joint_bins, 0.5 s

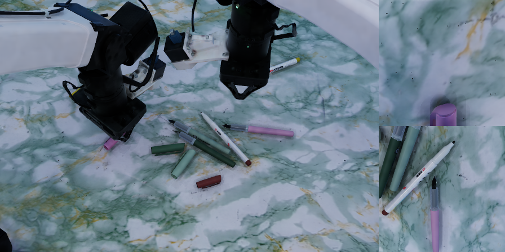R joints 42 121 112 -81 0 -47, 307 -34 122, 0 0 -100, 100 -4 0, 31. L joints -27 100 59 -48 0 7, 261 168 26, 0 0 -100, -57 -82 0, 40. Camera -109 9 707, 49 5 -87, 10 -100 0

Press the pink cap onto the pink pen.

128 128 129 128 128 128 81 128 130 126 133 128 128 104
